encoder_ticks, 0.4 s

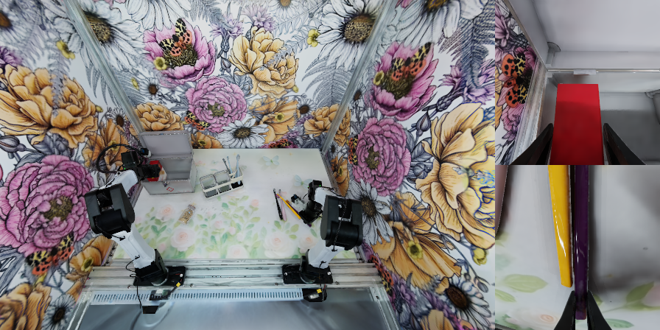R joints -12 95 48 -47 0 -48, 234 -354 16, -5 1 -100, 58 -81 -4, 13. L joints 21 107 74 -14 12 13, 479 445 128, 70 3 -71, 5 -100 0, 59. Camera -149 -51 902, 65 -1 -76, -1 -100 0
1913,3125,2597,1518,2044,1506,13,2283,3264,2894,1886,2186,2194,59

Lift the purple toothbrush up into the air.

1952,3015,2723,1331,1967,1549,0,2287,3222,2917,1813,2189,2197,60
